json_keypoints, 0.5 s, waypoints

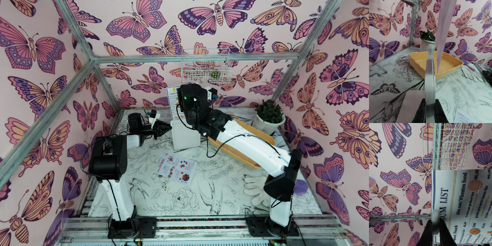R 443 72 429, 98 19 -10, -9 -7 -99, 8. L 435 151 177, 17 -99 -2, -96 -17 25, 13. Camera -49 69 799, 63 0 -77, -1 -100 -1
{"right": {"points": [325.5, 49.9, 440.7, 444.0, 73.2, 443.0, 441.6, 71.2, 414.9]}, "left": {"points": [415.0, 269.2, 179.8, 419.2, 148.1, 181.2, 450.6, 153.6, 173.1]}}

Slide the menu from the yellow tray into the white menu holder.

{"right": {"points": [325.1, 48.3, 443.4, 443.3, 71.6, 442.9, 441.8, 70.3, 423.0]}, "left": {"points": [415.1, 269.0, 176.1, 425.3, 149.0, 175.8, 444.2, 152.3, 170.5]}}
